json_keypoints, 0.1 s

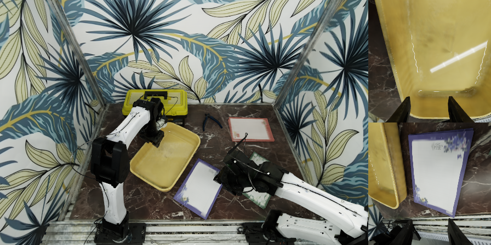R 156 -98 158, 24 41 -88, -44 -76 -47, 46. L 355 193 136, -3 0 -100, -51 -86 1, 47. Camera -112 55 883, 62 -1 -78, -1 -100 1
{"right": {"points": [127.3, -147.3, 264.0, 170.6, -73.2, 173.9, 141.3, -123.2, 142.7]}, "left": {"points": [358.6, 192.9, 256.0, 338.4, 164.8, 136.4, 372.6, 222.0, 135.7]}}

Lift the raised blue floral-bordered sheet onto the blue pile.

{"right": {"points": [124.3, -152.0, 265.5, 166.0, -79.2, 173.5, 135.7, -130.6, 143.3]}, "left": {"points": [358.4, 192.9, 256.0, 338.2, 164.6, 136.3, 372.7, 222.2, 135.7]}}
